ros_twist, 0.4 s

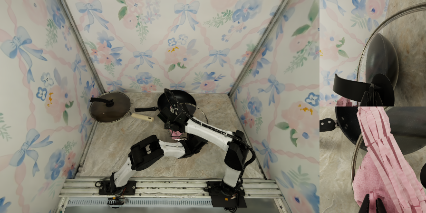R 333 -7 166, 59 -2 -81, -5 -100 -1, 8. L 334 -137 149, 97 -12 -19, -21 -14 -97, 7. Camera -118 78 882, 63 -1 -77, 1 -100 1

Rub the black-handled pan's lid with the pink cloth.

right_twist: {linear: {x: 0.037, y: 0.017, z: 0.018}, angular: {x: 0.00, y: 0.01, z: 0.00}}
right_gripper: {position: 0.000}
left_twist: {linear: {x: 0.002, y: 0.000, z: 0.000}, angular: {x: 0.00, y: 0.00, z: 0.00}}
left_gripper: {position: 0.000}
